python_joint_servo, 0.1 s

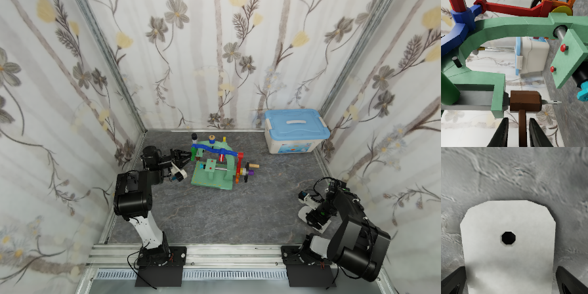R joints -29 71 35 -54 0 -70, 149 -387 33, 2 1 -100, 65 -76 1, 89. L joints 10 105 48 52 81 94, 391 203 192, 31 -95 -3, -3 2 -100, 22. Camera -126 60 897, 63 0 -78, 0 -100 0
right.servo_j([-0.513, 1.238, 0.610, -0.934, -0.008, -1.226])
right.gripper.move(0.089)
left.servo_j([0.166, 1.837, 0.840, 0.901, 1.420, 1.640])
left.gripper.move(0.022)

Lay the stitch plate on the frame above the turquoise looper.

right.servo_j([-0.520, 1.241, 0.612, -0.936, -0.015, -1.233])
right.gripper.move(0.095)
